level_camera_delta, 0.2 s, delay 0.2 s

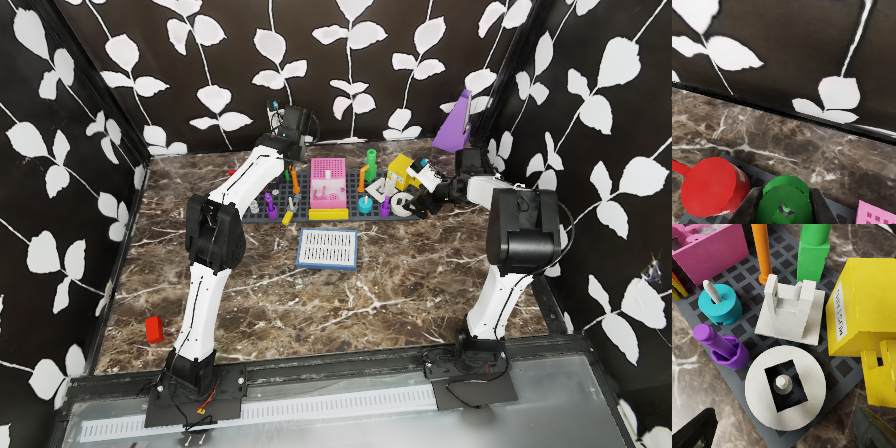R 216 799 616, -56 70 44, 63 1 78, 87. L -165 699 742, -31 56 77, 93 0 37, 28. Camera 880, -1 84 55, 100 1 0

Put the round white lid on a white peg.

R500501500500500500499 L501506499501500500472
